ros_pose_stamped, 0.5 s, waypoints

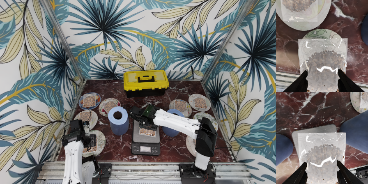R 232 -21 123, 28 -12 -95, -20 -98 6, 60. L 143 350 69, 24 5 -97, 16 -99 -1, 59. Camera -97 54 880, 62 -1 -78, 0 -100 1
right_pose: {position: {x: 0.2324, y: -0.0208, z: 0.1232}, orientation: {x: 0.984, y: -0.096, z: 0.146, w: 0.045}}
right_gripper: {position: 0.0595}
left_pose: {position: {x: 0.1432, y: 0.3498, z: 0.0690}, orientation: {x: -0.990, y: -0.078, z: -0.120, w: 0.015}}
left_gripper: {position: 0.0593}

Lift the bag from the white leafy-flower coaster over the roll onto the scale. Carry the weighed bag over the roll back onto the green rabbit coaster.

right_pose: {position: {x: 0.2369, y: -0.0119, z: 0.0895}, orientation: {x: 0.981, y: -0.099, z: 0.167, w: 0.030}}
right_gripper: {position: 0.0451}
left_pose: {position: {x: 0.1568, y: 0.3533, z: 0.0455}, orientation: {x: -0.984, y: -0.060, z: -0.169, w: 0.011}}
left_gripper: {position: 0.0449}
